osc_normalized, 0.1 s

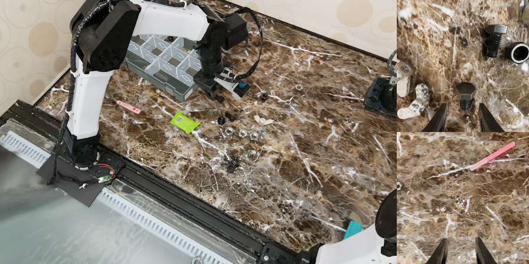R 416 -303 147, 41 0 -91, 1 -100 0, 31. L 351 89 29, -1 -18 -98, -98 20 -3, 37. Camera -93 -93 696, 40 22 -89, 48 -88 0

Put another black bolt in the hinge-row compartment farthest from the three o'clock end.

[0.000, 0.000, 0.000, 0.000, 0.000, 0.000, 0.33, 0.000, 0.000, 0.000, 0.003, -0.003, 0.000, 0.17]
